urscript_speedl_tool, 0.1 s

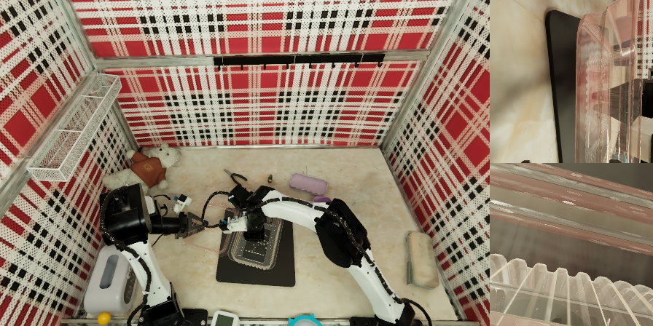R 1 877 423, -11 99 0, 4 0 100, 16. L -176 850 452, 91 39 17, 41 -91 -11, 48. Camera 899, -2 75 66, 100 3 0

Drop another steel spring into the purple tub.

speedl(in_tool([0.000, 0.000, 0.000, 0.00, 0.00, 0.00]), a=5) # right
rq_move(228) # right
speedl(in_tool([0.000, 0.000, 0.000, 0.00, 0.00, 0.00]), a=5) # left
rq_move(126) # left
